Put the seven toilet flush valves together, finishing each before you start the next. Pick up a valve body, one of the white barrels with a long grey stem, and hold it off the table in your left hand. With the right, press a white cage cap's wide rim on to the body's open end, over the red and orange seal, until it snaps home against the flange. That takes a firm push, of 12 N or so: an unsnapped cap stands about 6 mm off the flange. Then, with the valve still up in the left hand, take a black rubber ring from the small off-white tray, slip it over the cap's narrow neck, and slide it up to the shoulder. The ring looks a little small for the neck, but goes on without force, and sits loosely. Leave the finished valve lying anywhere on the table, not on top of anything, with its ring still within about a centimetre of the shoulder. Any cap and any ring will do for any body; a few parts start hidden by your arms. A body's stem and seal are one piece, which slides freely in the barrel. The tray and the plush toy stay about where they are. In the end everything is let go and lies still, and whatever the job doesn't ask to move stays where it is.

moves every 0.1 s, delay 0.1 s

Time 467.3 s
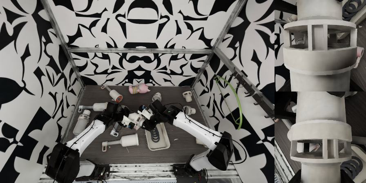C549 R521683335453588511557521579052 L502686350573559535467575442071

R466469530516499517490 L530491464494519491490
R463466533518499519490 L533490459493521490490
R463466533518499519490 L533490460493521490490
R463466533518499518490 L532490460493521490490
R463466533518499518490 L532490460493521490490
R463466534518499518490 L532490460493521490490
R471473528515499515490 L526492469494516492490
R476478523512500512490 L520494476495512493490
R481483519510500510490 L516496481496510495490
R482484518509500509490 L515496483496509495490
R485487515508500507490 L512497486497507496490
R488489513507500506490 L509498489497506497490
R490491511506500505490 L507499492498504498490
R492493509505500504490 L506499494498503498490
R494494508504500503490 L504500496498502499490
R496496506503500502490 L502500498499501499490
R498497504502500501490 L500501500499500500490
R498498503 L499501501
R498498502
R498498502
R498498503
R498498503
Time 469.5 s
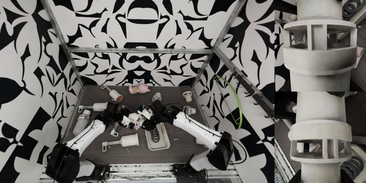C549 R521683334452587510557522579052 L502686350573559535467575442071

R498498503
R498498503
R499498503
R500499502
R500499502 L501502500
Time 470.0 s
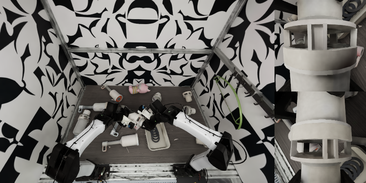C549 R521683335452587511557522579052 L501685350573559535467575443071

R500499502 L501502500
R500499502 L501502500
R499499502 L501502500
L501502500
L500502499
R500499502 L500502499
L500502499
L500502499
L500502499
R499499501501500500529 L500502499
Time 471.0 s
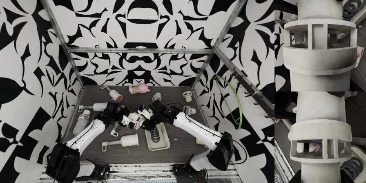C549 R521683335452587511557522579052 L502685350573559535467575442071

R499499501501500500529 L500502499
R502501499499500499521 L499503501
R508506493496501496500 L492504507501495503490
R507506493496501496500 L492504507501495503490
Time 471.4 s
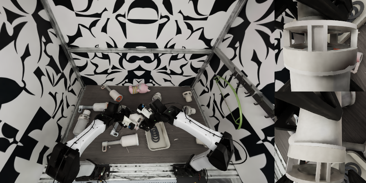C549 R519681337448584515556520581080 L504685348576558530466575443071

R507506492496500496500 L492504507501495503490
R519498488496501496500 L482505514498495501490
R530490482496501496500 L473505520496496500490
R531487480496500496500 L473504520496497500490
R540491476495505493500 L474493520491499497490
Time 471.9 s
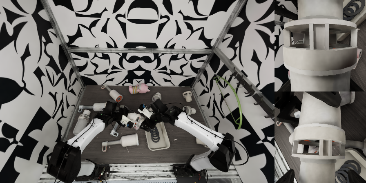C549 R521679336449585515557520580080 L500686351575558531469573439071

R545501473492509489500 L478481517487502492490
R537508477491508489500 L483482512490503493490
R538526480489512486500 L483482509487503492490
R538543483488516483500 L484482503482504491490
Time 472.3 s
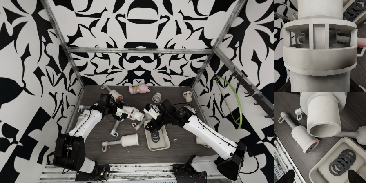C549 R529673332451585517561519577080 L493682359578556528475569432071

R534542485489514484500 L488484502484504492490
R531543487490515484500 L490490498489502495490
R528542489491517484500 L497499488493503498490
R524537489492514486500 L499501488495503500490
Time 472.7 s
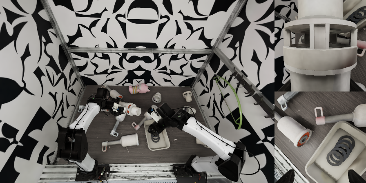C549 R536684330463592516573518566080 L489677363583552521479563425071

R522540491492515486500 L499501492497502500490
R520544492492516485500 L499500494
R518542492492514486500 L500499496
R517544492492514485500 L499499498
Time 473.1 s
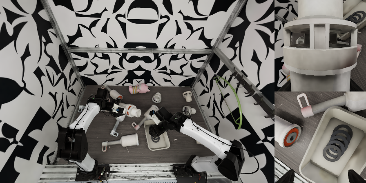C549 R540693328473595515583514554080 L489678360583553517478560423071

R516539493493513487500
R516539493493513487500
R516533492494510488500
R515529492494508488500
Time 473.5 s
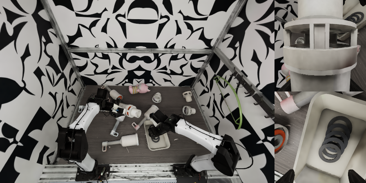C549 R541702329482598513590510543080 L489678359583553516477560423071

R514526491495507489500
R515526491495506489500
R515525490494506489500
R516523490494505490500
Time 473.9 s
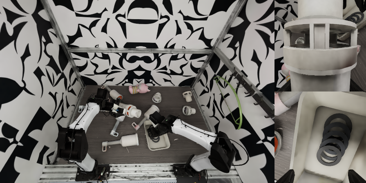C549 R541707329487598513592508537080 L489678359583553516477560423071

R515522489494504490500
R516521489495504490500
R516521488495504489500
R516519488495503490500
